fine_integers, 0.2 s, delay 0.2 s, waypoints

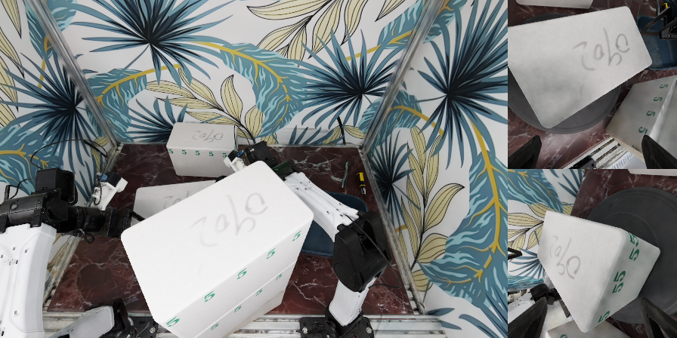R 324 31 217, 7 79 -61, 41 -58 -70, 94. L 212 253 265, 38 -52 -77, -32 -85 41, 93. Camera -109 -55 877, 63 -1 -78, 0 -100 2
32417,3123,21737,-22071,-4338,-3129,9380,21189,25275,26483,25436,-3032,6396,9334

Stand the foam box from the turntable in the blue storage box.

32410,4307,20047,-22177,-3614,-2372,9380,25047,28806,25907,25347,-1617,7035,9380
